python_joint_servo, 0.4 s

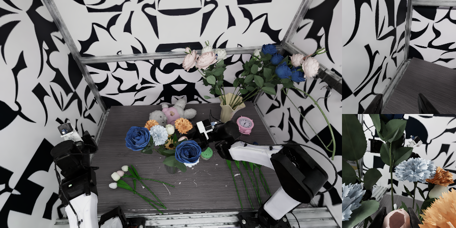R joints 32 97 50 72 -70 16, 238 31 314, -23 96 14, 97 21 14, 23. L joints 27 43 45 -13 0 0, 278 436 326, 88 41 -23, 43 -90 0, 41. Camera -75 68 824, 67 0 -74, -4 -100 -3
right.servo_j([0.562, 1.695, 0.879, 1.264, -1.225, 0.275])
right.gripper.move(0.023)
left.servo_j([0.463, 0.747, 0.781, -0.225, 0.000, 0.003])
left.gripper.move(0.041)

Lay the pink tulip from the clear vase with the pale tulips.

right.servo_j([0.513, 1.539, 1.016, 1.111, -1.283, 0.384])
right.gripper.move(0.020)
left.gripper.move(0.040)
